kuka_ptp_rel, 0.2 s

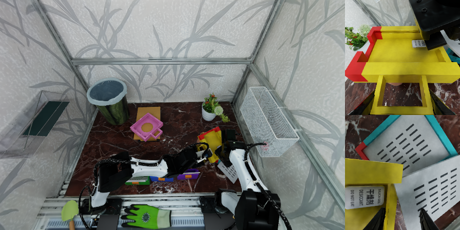R joints -6 66 44 -54 7 51, 217 -348 105, 23 -15 -96, -83 -55 -12, 46. L joints -71 119 75 19 -22 22, 242 -220 139, 62 -68 -40, -77 -43 -47, 64. Camera -116 -58 893, 64 -1 -77, -1 -100 0

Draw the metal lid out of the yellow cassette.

R: PTP_REL {A1 0.13, A2 -0.18, A3 -0.14, A4 0.00, A5 0.06, A6 0.36}
R: GRIP(44.0)
L: PTP_REL {A1 -0.03, A2 0.01, A3 -0.14, A4 0.17, A5 0.08, A6 0.02}
L: GRIP(49.6)
